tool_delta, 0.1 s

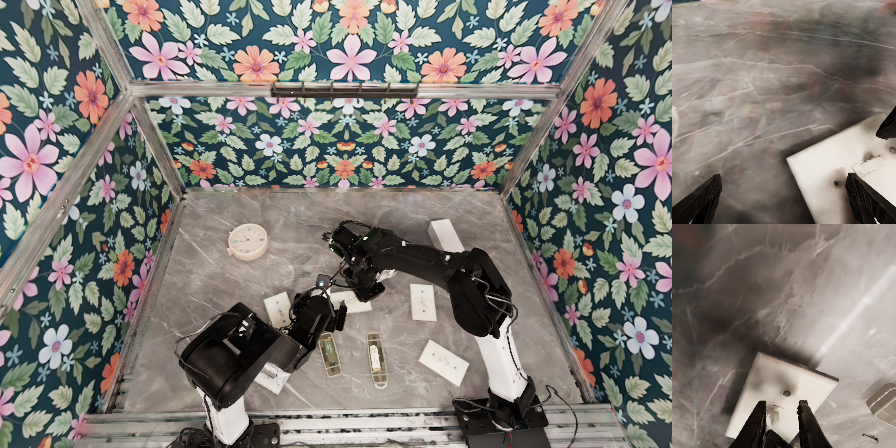R 82 872 433, -1 100 1, 54 2 -84, 23. L -14 885 425, 24 53 81, 96 -1 -28, 91. Camera 923, 1 79 61, 100 -2 0

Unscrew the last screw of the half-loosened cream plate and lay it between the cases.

R500503514496501498499 L485498501501493502501
